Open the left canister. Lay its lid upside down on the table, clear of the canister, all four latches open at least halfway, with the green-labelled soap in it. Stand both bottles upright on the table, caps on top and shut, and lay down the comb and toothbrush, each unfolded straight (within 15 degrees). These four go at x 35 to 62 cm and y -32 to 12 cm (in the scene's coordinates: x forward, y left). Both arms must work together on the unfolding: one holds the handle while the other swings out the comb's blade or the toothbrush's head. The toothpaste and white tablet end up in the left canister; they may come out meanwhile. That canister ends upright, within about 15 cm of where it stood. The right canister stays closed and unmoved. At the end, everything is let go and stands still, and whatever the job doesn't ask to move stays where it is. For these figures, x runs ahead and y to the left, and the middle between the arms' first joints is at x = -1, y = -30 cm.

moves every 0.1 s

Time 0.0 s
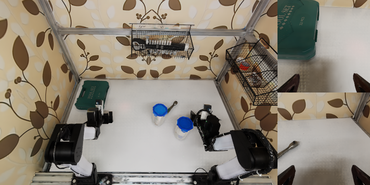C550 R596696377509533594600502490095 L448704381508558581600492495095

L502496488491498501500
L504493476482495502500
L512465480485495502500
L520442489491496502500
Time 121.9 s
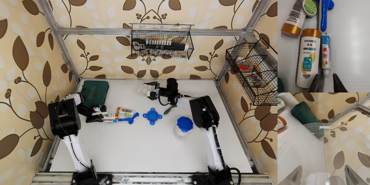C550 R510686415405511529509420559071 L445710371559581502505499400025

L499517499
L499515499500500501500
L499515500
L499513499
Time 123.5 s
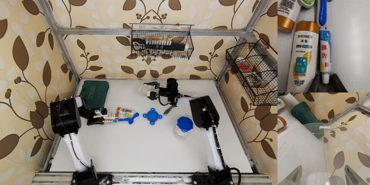C550 R510686415405511529509420559071 L445717371559581502505500400025

hold
L499501499499500501495
L499500499499500501495
L499500499499500501494
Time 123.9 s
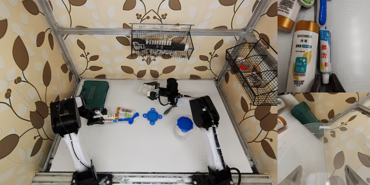C550 R510686415405511529509420559071 L445717371559581502505500400020

L499500499499500501494
L499500499499500501494
L499500499499500501494
L499500499499500501495
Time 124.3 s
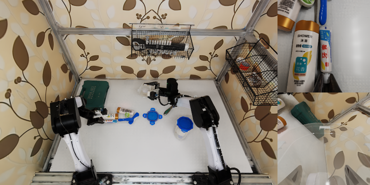C550 R510686415405511529509420559071 L445717371559581502505500400012

L500500499499500501495
L500500499499500501495
L500500499499500500495
L500500499499500500507
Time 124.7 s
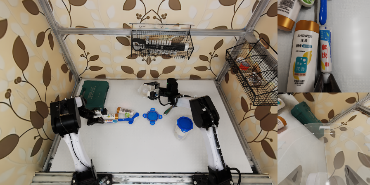C550 R510686415405511529509420559071 L445717371559581502505500400011

hold
hold
hold
hold
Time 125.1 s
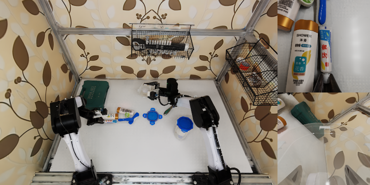C550 R510686415405511529509420559071 L445717370558581502504499400011

hold
L502489496497500499500
L504477491494499498500
L506464495494495497500
L509453500495492496500
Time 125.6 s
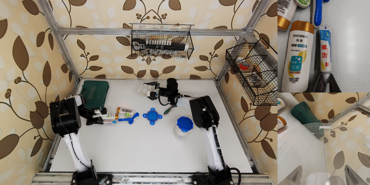C550 R510686415405511529509420559071 L445714368559581496506491401011

L514445508495485494500
L518442513493479492500
L527446513489472488500
L535451512485468484500
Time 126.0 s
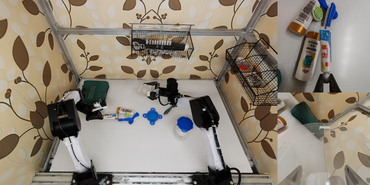C550 R510686415405511529509420559071 L447702370560580500525480405011

L540453509482466482500
L542453508480465481500
L543452509479466480500
L543453510478467479500
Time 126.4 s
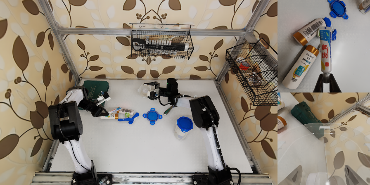C550 R510686415405511529509420559071 L457693371568573503550457425011

L542454511477467478500
L541453512477468478500
L540451512478469478500
L541450511478470477500
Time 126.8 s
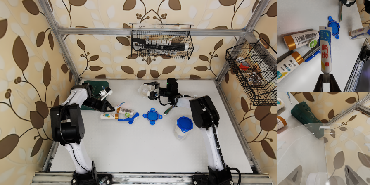C550 R510686415405511529509420559071 L467685373576565506562433459011

L541450512477472476500
L540450513477473476500
L540449513476475475500
L539448511476476475500
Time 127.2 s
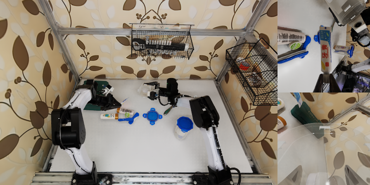C550 R510686415405511529509420559071 L478676375582556511556417499011

L539446510476478474500
L539444510476479474500
L539445509477481474500
L539446508478483474500
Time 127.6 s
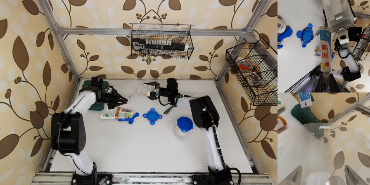C550 R510686415405511529509420559071 L488668377587546517537415537011

L537450506481487476500
L535454506484489477500
L530463505489493481500
L527470503494497484500
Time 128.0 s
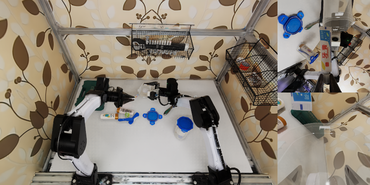C550 R510686415405511529509420559071 L496664379591538519520422559011

L520476505500500488500
L516481507504501491500
L511485505506502493500
L508487503506503494500
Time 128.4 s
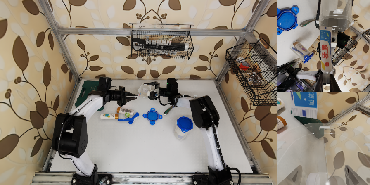C550 R510686415405511529509420559071 L500662381592534521513425565011

L507486500507504495500
L507485499508504495500
L507484499508504495500
L507484499508504495500
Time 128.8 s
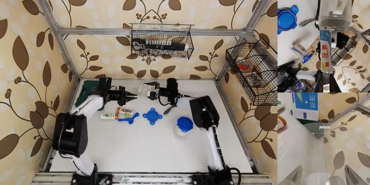C550 R510686415405511529509420559071 L501662381592533521512425565011

L506486499508504495500
L504488499506503496500
L502491499505502498500
L501494499503501499500
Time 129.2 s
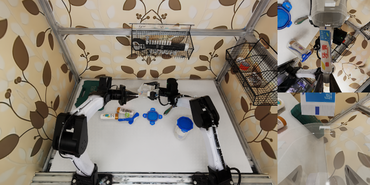C550 R510686415405511529509420559071 L502660381594529519511422561011

L500496499
L500497500
L500498499
L500498499
hold
L499498500
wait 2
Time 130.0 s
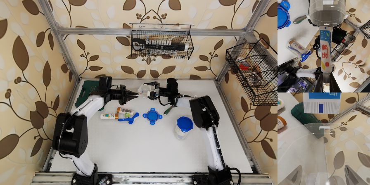C550 R510686415405511529509420559071 L502659381594528519511421561011

hold
hold
hold
hold
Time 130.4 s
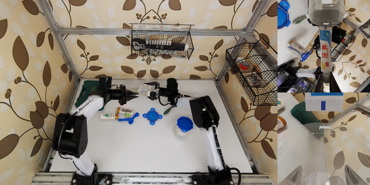C550 R510686415405511529509420559071 L502659381594528519511421560012

hold
hold
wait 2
L502501507502499499500
L504503513503499499500
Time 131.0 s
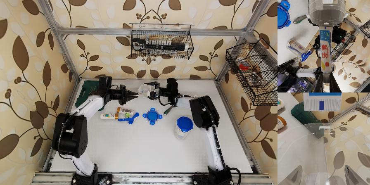C550 R510686415405511529509420559071 L502659381594528519511421560012

L507510522
L510519528500500499500
L513527533
L514529533498500498500
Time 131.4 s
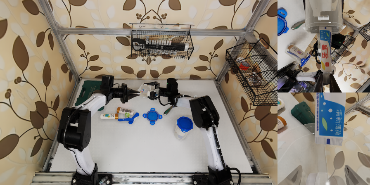C550 R510686415405511529509420559071 L504662387594527519511420559012

L513526531
L513524532499500498500
L512521529
L512519525
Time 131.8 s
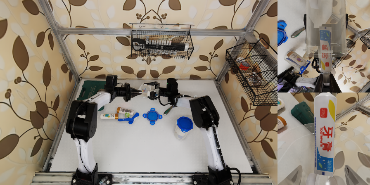C550 R510686415405511529509420559071 L507671396595526519510420560012

L510516517
L508513513
L506509510
L504507508
